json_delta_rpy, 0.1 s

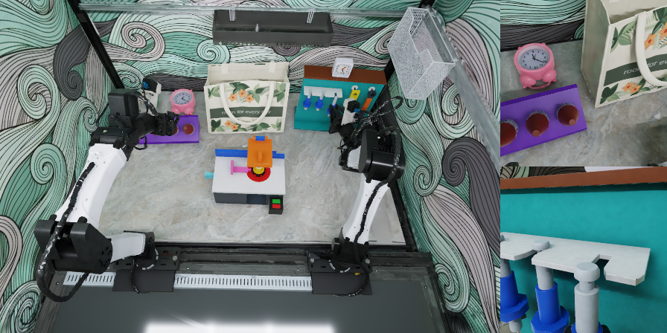R 525 -325 161, 93 34 10, 35 -94 -2, 16. L 366 249 285, 79 -25 -55, -27 -96 6, 79. Camera -194 -12 931, 51 0 -86, 1 -100 1

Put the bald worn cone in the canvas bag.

{"right": {"grip": 0.00}, "left": {"position": {"x": -20.3, "y": 15.0, "z": -2.2}, "rotation": {"roll": 0.2, "pitch": -0.6, "yaw": 2.6}, "grip": 0.83}}
